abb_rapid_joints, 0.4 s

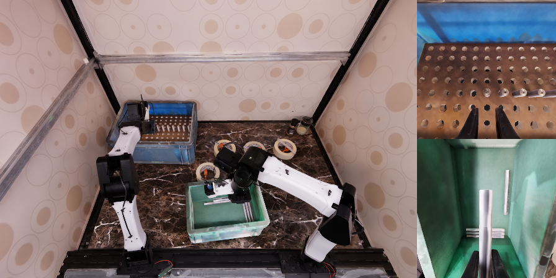R joints 55 98 96 -82 -4 -41, 180 -26 185, -1 12 -99, 99 10 0, 11. L joints 7 119 101 -26 6 5, 571 359 158, 72 -1 -70, -1 -100 0, 22. Camera -126 66 886, 64 0 -77, -1 -100 0
T_ROB_R: MoveAbsJ [55.4,98.5,95.6,-81.6,-4.4,-40.8], vmax, fine, tool0;
T_ROB_R: g_MoveTo 11.2;
T_ROB_L: MoveAbsJ [7.0,119.0,101.3,-26.2,5.5,5.5], vmax, fine, tool0;
T_ROB_L: g_MoveTo 22.0;

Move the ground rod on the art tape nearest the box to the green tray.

T_ROB_R: MoveAbsJ [55.5,97.6,88.1,-73.6,-2.1,-41.2], vmax, fine, tool0;
T_ROB_R: g_MoveTo 0.0;
T_ROB_L: g_MoveTo 21.0;
